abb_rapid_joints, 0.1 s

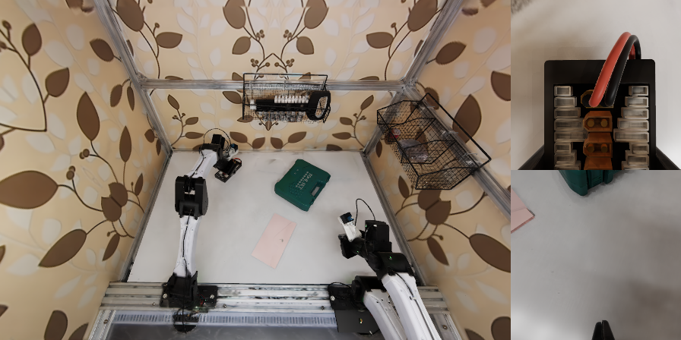R joints -2 32 23 -44 -14 -18, 192 -266 93, 60 23 -77, 37 -93 1, 0. L joints -7 143 129 -55 12 24, 564 207 55, 34 -23 -91, -55 -83 1, 67. Camera -125 61 893, 63 1 -77, 1 -100 0
T_ROB_R: MoveAbsJ [-1.6,32.1,23.3,-44.0,-14.2,-18.5], vmax, fine, tool0;
T_ROB_R: g_MoveTo 0.0;
T_ROB_L: MoveAbsJ [-7.3,143.3,129.5,-55.3,11.6,24.2], vmax, fine, tool0;
T_ROB_L: g_MoveTo 66.7;

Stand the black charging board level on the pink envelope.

T_ROB_L: MoveAbsJ [-7.4,142.7,130.2,-55.2,11.9,24.0], vmax, fine, tool0;
T_ROB_L: g_MoveTo 25.6;
